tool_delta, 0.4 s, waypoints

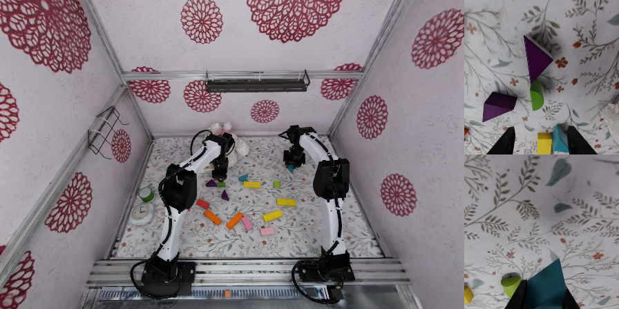R 294 812 593, 0 100 3, 98 1 -20, 29. L -61 799 529, 2 100 2, 7 -2 100, 53. Camera 887, -1 77 64, 100 1 0

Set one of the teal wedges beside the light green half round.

R466504487500498578493 L492458501503500567501
